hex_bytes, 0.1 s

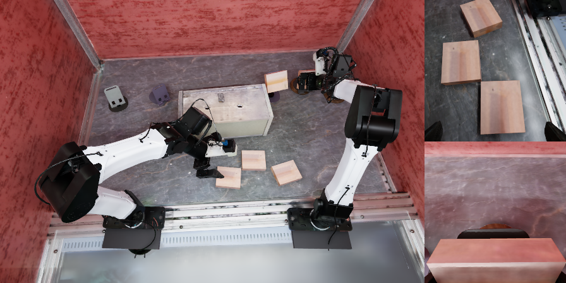R 390 769 684, -15 65 74, 99 6 14, 86. L 22 730 300, 69 72 -11, -14 -1 -99, 95. Camera 845, -1 89 46, 100 1 0

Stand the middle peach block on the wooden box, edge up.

7F77FC80380A7F07F78597D48298398097E87ED00F
